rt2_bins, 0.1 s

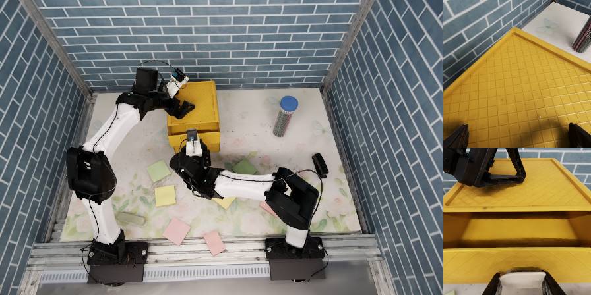R 333 34 191, 95 6 -31, 7 -100 1, 37. L 497 75 236, 51 -61 -60, -77 -64 -1, 93. Camera -144 -44 986, 50 -2 -87, -3 -100 0

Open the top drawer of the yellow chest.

0 114 127 128 128 128 128 170 128 128 128 128 128 128 0
